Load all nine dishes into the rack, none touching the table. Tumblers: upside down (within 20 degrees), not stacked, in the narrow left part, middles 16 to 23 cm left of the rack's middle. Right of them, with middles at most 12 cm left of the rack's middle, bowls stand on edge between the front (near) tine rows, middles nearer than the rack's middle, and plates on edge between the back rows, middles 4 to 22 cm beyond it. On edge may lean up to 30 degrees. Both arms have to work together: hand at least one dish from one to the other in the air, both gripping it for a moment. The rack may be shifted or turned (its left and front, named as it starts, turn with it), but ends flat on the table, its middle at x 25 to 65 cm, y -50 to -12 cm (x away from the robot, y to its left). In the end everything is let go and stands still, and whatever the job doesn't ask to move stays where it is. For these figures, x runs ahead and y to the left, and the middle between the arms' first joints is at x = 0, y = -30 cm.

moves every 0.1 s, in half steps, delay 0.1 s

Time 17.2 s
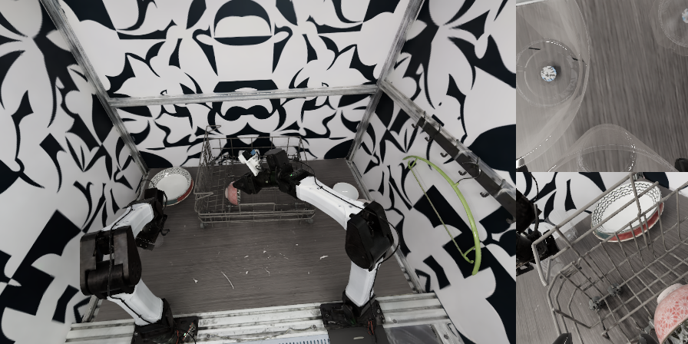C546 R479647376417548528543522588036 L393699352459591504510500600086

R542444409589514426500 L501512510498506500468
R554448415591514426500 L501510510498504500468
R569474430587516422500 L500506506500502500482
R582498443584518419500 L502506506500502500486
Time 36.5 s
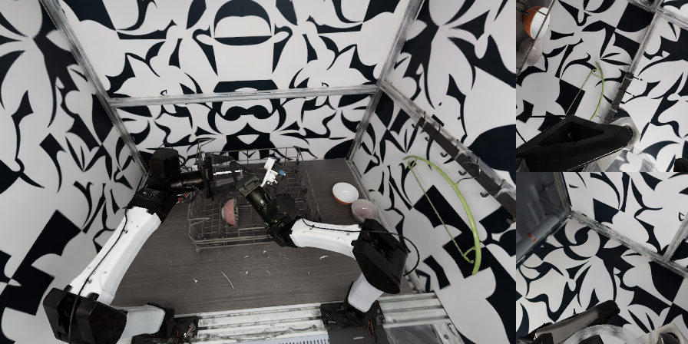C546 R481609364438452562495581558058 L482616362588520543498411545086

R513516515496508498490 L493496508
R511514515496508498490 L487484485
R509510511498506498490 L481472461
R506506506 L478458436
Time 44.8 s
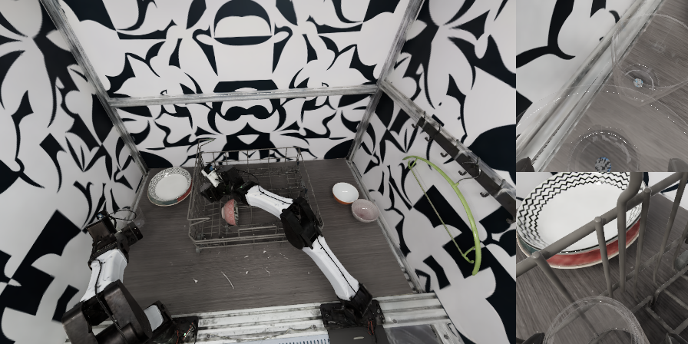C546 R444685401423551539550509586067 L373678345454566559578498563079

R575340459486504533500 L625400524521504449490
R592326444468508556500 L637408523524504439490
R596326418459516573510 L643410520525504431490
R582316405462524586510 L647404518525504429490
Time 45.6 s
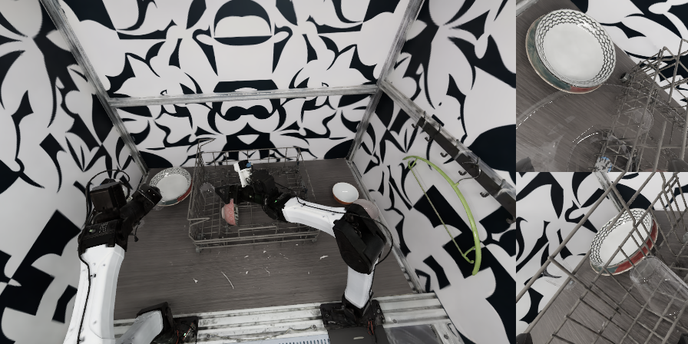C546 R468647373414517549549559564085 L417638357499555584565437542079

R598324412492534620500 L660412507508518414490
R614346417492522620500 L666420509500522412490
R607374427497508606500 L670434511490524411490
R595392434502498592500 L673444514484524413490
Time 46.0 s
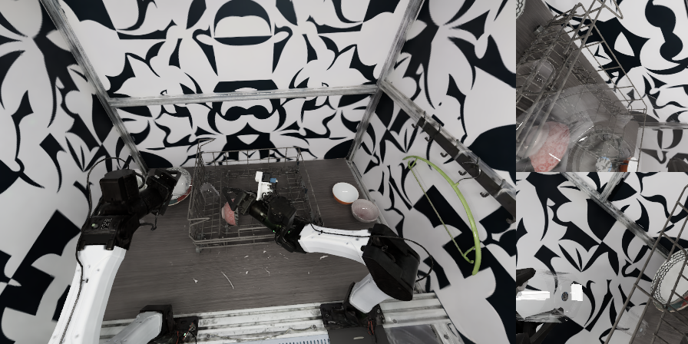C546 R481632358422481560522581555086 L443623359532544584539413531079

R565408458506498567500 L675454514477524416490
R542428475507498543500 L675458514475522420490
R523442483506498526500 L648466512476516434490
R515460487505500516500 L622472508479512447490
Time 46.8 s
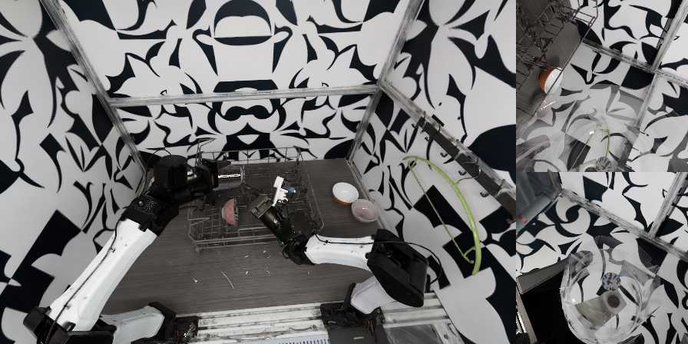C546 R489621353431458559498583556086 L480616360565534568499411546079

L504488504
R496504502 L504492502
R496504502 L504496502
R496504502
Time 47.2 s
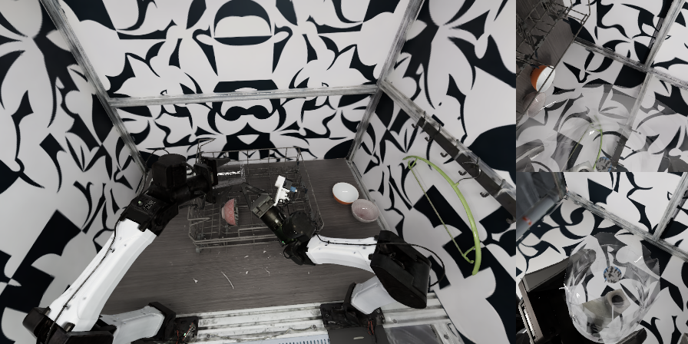C546 R489620353432457559498582557086 L480614361565532569496410544079

R496504502
R496504502 L500504500
R496504502 L500506500
R498502502 L500506500
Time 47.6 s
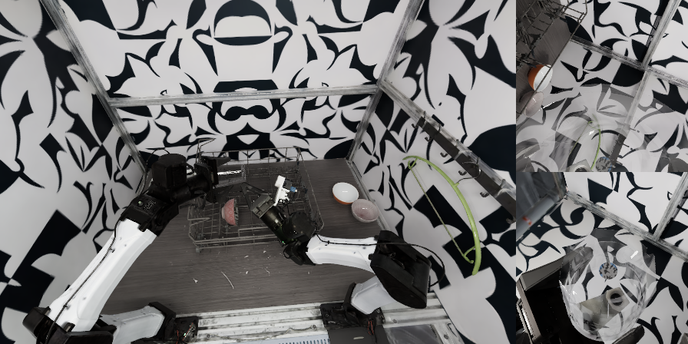C546 R489620353432457559498582557086 L480614361566531569496410544079

R498502502 L498506500
R498502502 L498506500
L498506500
L498506500
L498506500
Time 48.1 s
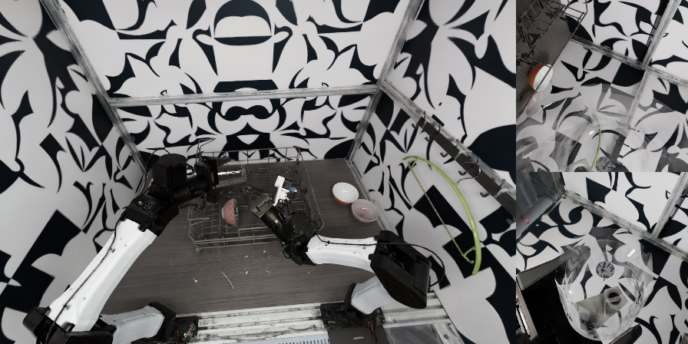C546 R489620353431458559498583556086 L480614361566531569496410544079

L498504500
hold
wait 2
R491490519
R481484539
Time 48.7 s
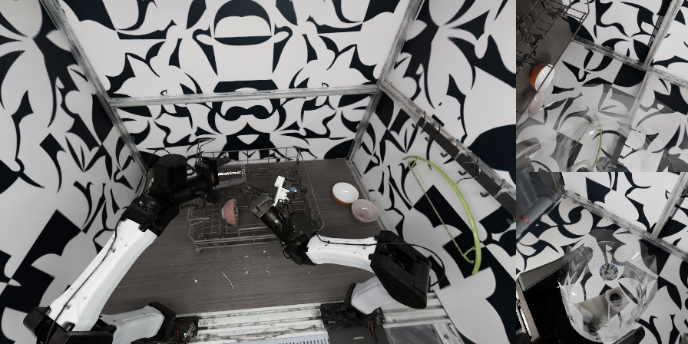C546 R489620353431458559498582557086 L480615361566531569497410544079

R474476552
R474478556
R476480553
R475478550496496496500
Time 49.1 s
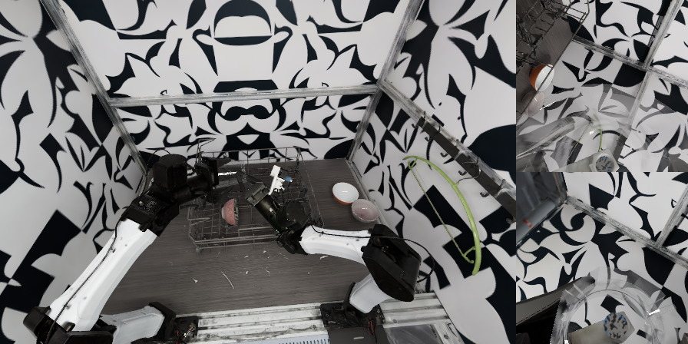C546 R485613362433456559498581558086 L480615361566531569497410544079

R482494535496496496500
R487508521496496494500
R491516507496496496500
R496514506496496496500
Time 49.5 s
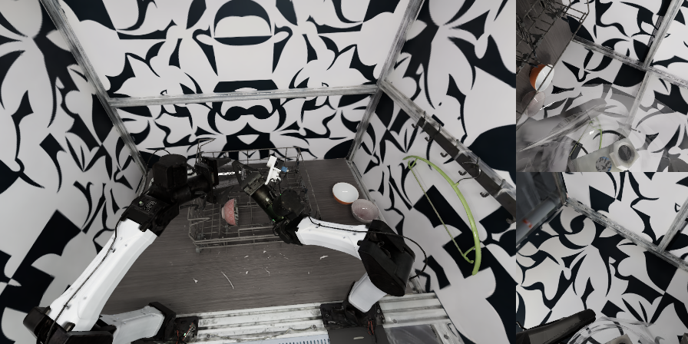C546 R483611365432457559498582558086 L480615361566531569497410544079

R498512506496498498468
R498510506498498498468
R500506504498498500483
R500504502500498500486
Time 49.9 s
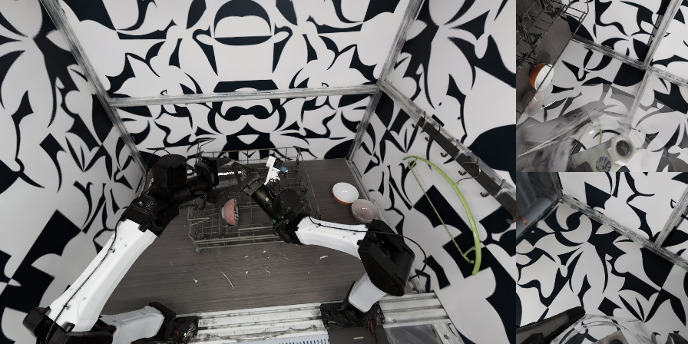C546 R482612366431458559499582557069 L480615360566531568497410544079

R500504502500498500486
R500502502500500500486
hold
hold
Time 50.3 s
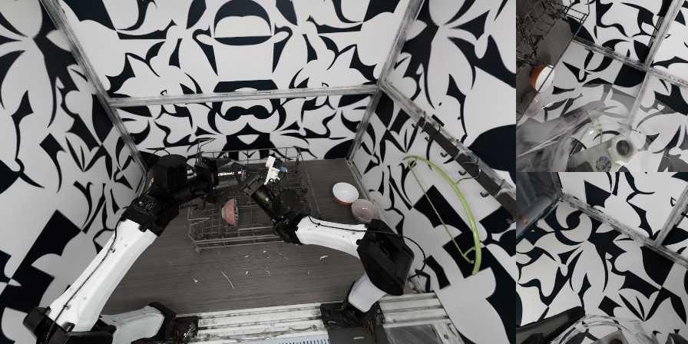C546 R482613366430458558498582557069 L480615361566532569497410544079

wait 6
L500498500500500500514
L500498500500500500508
L500498500500500500507
R502496498
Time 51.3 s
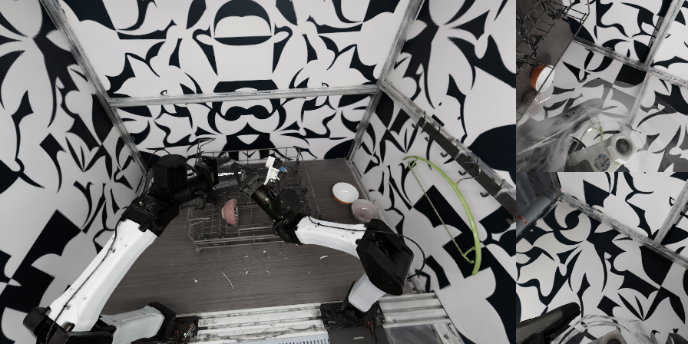C546 R482614367430459559499583556069 L480615361566532569497410544085

R504494496
R504494496
R504494496
R502494496
R502494496 L495488478
R502494496 L489478455
R502494496 L480468433
R502494496 L479462420
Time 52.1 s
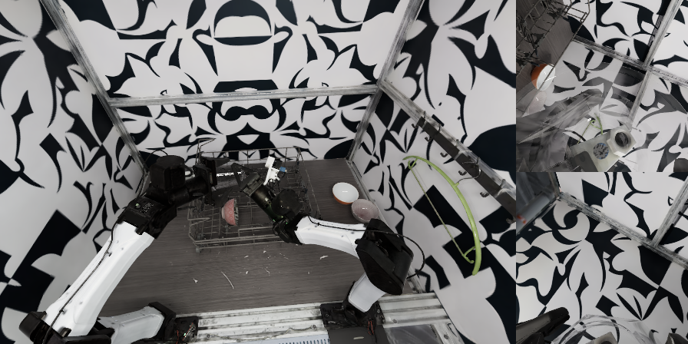C546 R482614367430459559499583556069 L479612356566531569497410543085

R502494496 L461470417496498506500
R504494498 L445484418491494511500
R507486490505496490490 L400522433494486534500
R509480483510494477490 L363554445496478554500
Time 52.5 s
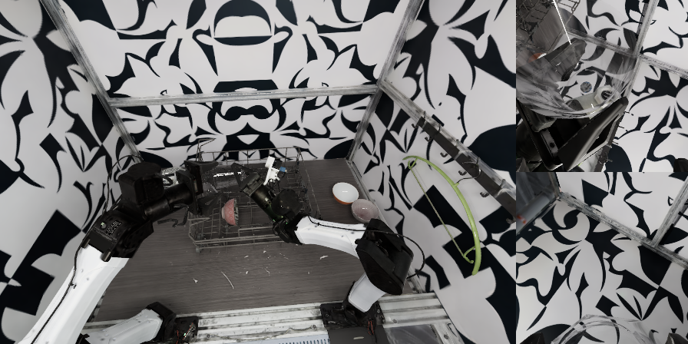C546 R482613367430459559500582557069 L471603342565529571498408539085

R503480478515488453490 L343598478501474574500
R498484476520484433490 L350624496502478588500
R473512488522480415490 L363648517498486596500
R454544497520478403490 L370658525493492600500
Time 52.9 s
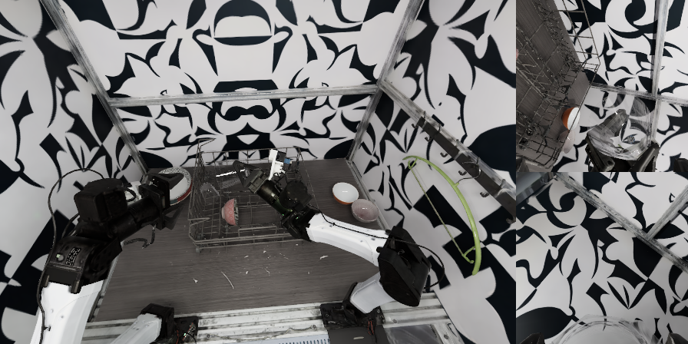C546 R485607364420470553515574565069 L445614339536541584524409535085

R435590514519474395490 L370658531489496600500
R426628527517472389490 L368650527490500598500
R419664543518466387490 L366636527490502596500
R419686545515462389490 L364626525488504593500
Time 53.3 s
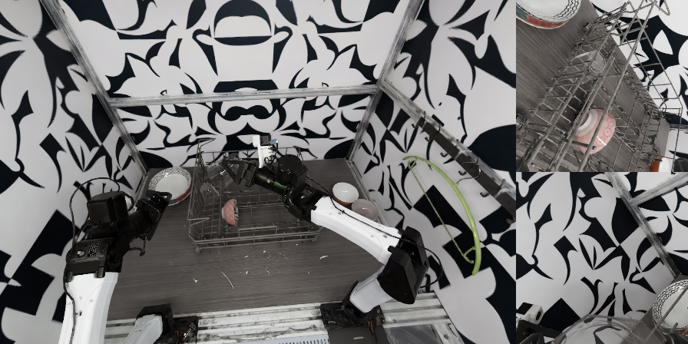C546 R475612369409503542538551578069 L424641344508560580558432545085

R423690541519452395490 L362616525486504589500
R430680535522444403490 L358616525484504587500
R430668529528436418490 L356618527483502581500
R430662523529430430490 L354618528481502579500
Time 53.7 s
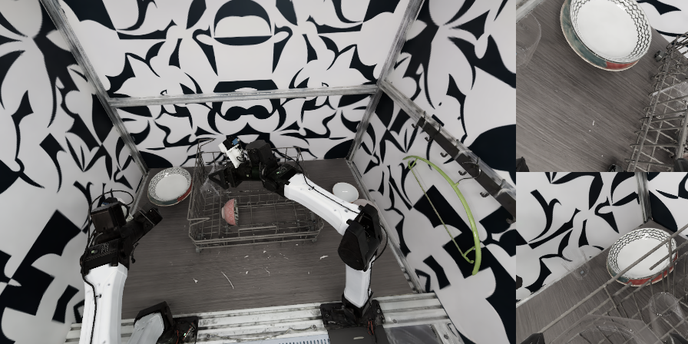C546 R460635379412540526537520591069 L402661346482565574578464551085

R441644510524436447490 L359610537485500571500
R452624499518444463490 L365600545492498568500
R479588481508462474490 L394572559499500550500
R496548476501476486490 L417550567506500536500
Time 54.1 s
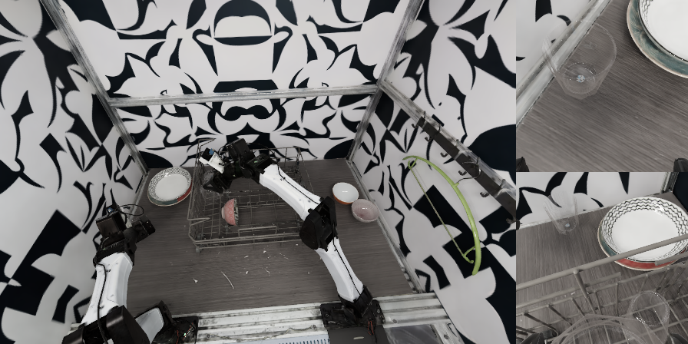C546 R451653385418555513515500599069 L383683350464567565584493554085

R502522474494484494490 L448512553511502523500
R499510478494488498490 L468496530511500517500
R497508480492492499490 L483488511507498511500
R497508482492492499490 L490496503504498506500
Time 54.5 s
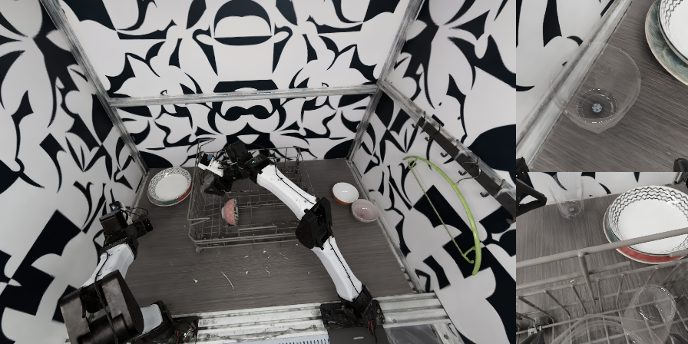C546 R452655383419558510511499599069 L377684357459560569585499552085

R497508486492494499490 L494506500
R497506490494496500490 L496508498
R496508496 L496510496
R496516498 L498512496
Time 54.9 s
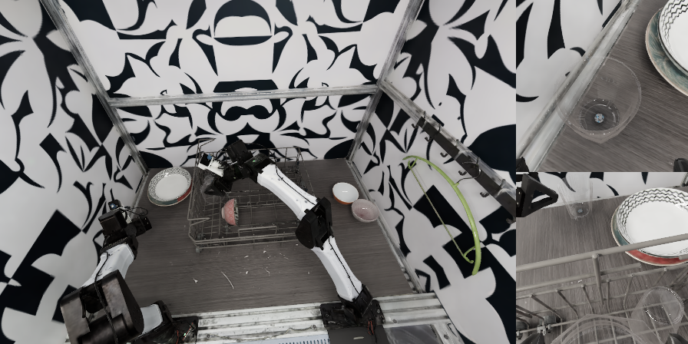C546 R452653382418557506508501600069 L376683357457558569585500553085

R498518500 L500514494
R498514502 L502516494
R498508500 L502512496
R498508500 L502506498
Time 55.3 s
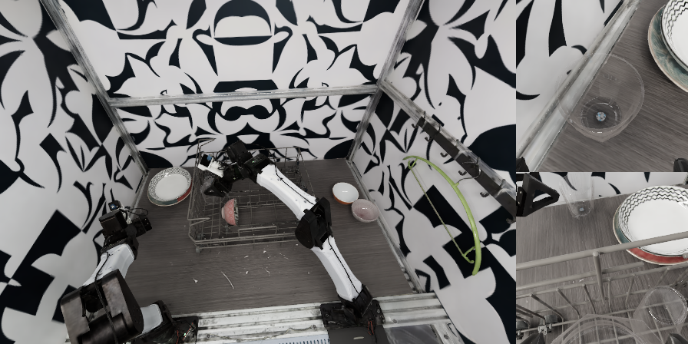C546 R452655382419558506508502600069 L376684357457559568585500553085

hold
hold
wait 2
R490520501500502504490 L491522511
R476538500499502508490 L484544523
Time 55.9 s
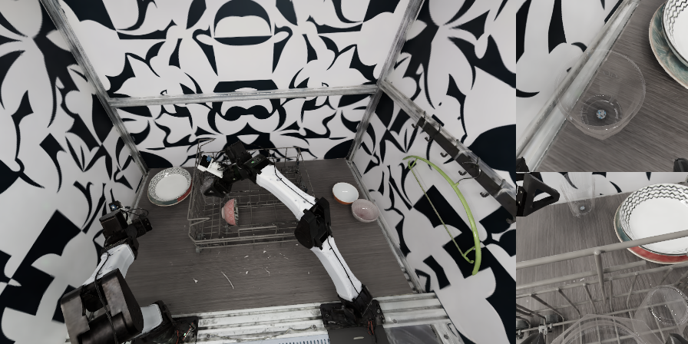C546 R451657382419558505508502600069 L376685357457559568585500553085

R466544498499502512490 L473560538
R458510501507502522490 L469558546
R458490505512502527490 L464530554508500503500
R461486509512502527490 L462506562512500505500
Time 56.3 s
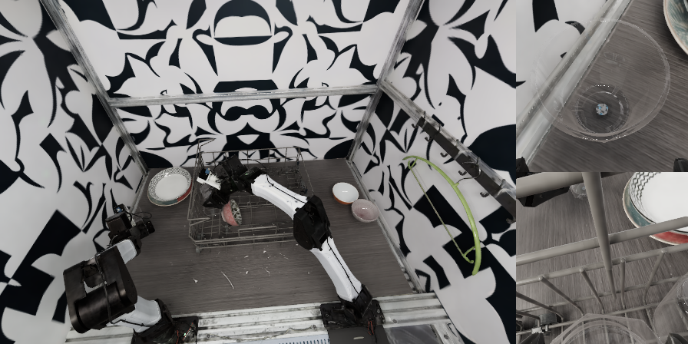C546 R447675379419559502508508599069 L374700361459565564585500553085

R469476512512502525490 L459482569516500507500
R481486511511502519490 L459476571516502507500
R491498509507502513490 L462484564512502505500
R493502508507502511490 L466492560510502503500
